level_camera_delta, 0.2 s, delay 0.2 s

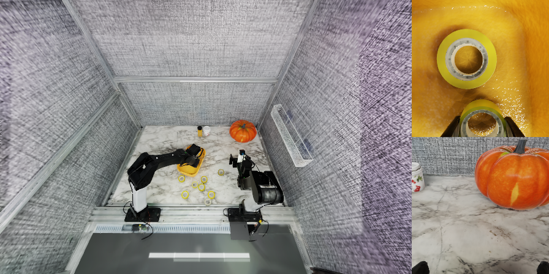R 237 780 486, -1 24 97, 100 -3 2, 93. L -83 848 463, 18 92 34, 90 -1 -44, 39. Camera 878, 0 76 65, 100 0 0

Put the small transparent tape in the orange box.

R500500500 L500497504502499500487
